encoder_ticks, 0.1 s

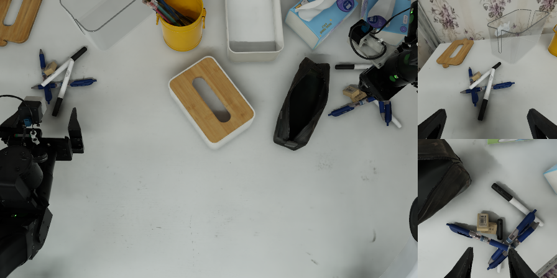R joints -8 125 109 -64 -6 -46, 463 -347 93, 19 9 -98, 62 -78 5, 38. L joints -2 85 22 42 -5 6, 383 304 107, 93 5 -37, 0 -99 -13, 89. Camera 153 6 868, 23 -2 -97, 0 -100 2
1957,3475,3285,1324,1976,1523,38,2027,3016,2294,2525,1994,2115,89

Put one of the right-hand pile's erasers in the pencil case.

1959,3496,3285,1314,1961,1522,38,2027,3016,2294,2525,1994,2115,89
